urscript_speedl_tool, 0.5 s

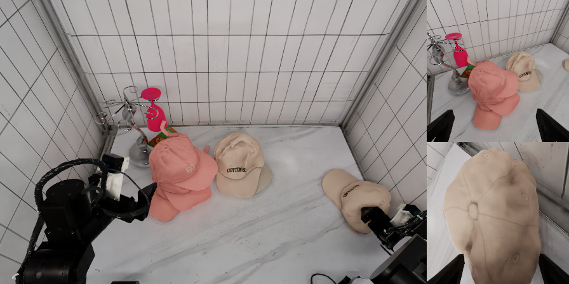R 553 846 349, 9 66 74, 68 50 -54, 85. L -188 519 310, 34 38 86, 93 0 -37, 91. Camera 903, 0 77 64, 100 0 0

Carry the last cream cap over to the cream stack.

speedl(in_tool([0.001, -0.001, 0.000, 0.00, 0.00, 0.00]), a=5) # right
rq_move(50) # right
speedl(in_tool([0.000, 0.000, 0.000, 0.00, 0.00, 0.00]), a=5) # left
rq_move(4) # left
